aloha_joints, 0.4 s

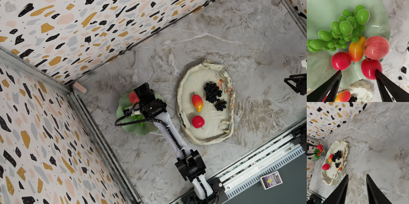R joints -4 49 38 -35 -24 20, 261 -260 172, 68 34 -64, -4 -86 -50, 38. L joints 1 128 114 -63 -1 -78, 487 320 96, 23 0 -97, 96 -18 23, 74. Camera 335 385 1430, 11 -7 -99, -50 -86 0
[0.010, 2.234, 1.983, -1.107, -0.013, -1.362, 0.80, -0.077, 0.852, 0.662, -0.607, -0.412, 0.355, 0.41]

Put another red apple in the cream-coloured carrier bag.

[-0.008, 2.180, 2.000, -1.079, 0.004, -1.387, 0.83, -0.077, 0.852, 0.662, -0.607, -0.412, 0.355, 0.42]
